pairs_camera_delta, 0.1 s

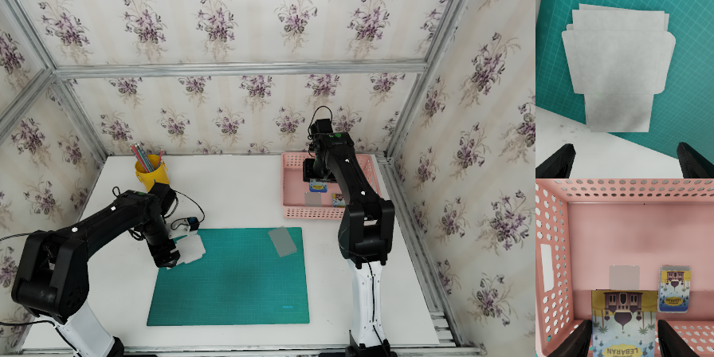R 163 2 973, 2 37 93, 100 3 -3, 56. L -301 219 896, 1 65 76, 50 65 -57, 86. Camera 881, 0 -64 -76

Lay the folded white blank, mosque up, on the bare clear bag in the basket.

R: position x=+0 y=+1 z=+0 rotation rx=+0.2 ry=+0.1 rz=+0.1 grip=-3 | L: rotation rx=+0.0 ry=+0.1 rz=+0.0 grip=+1
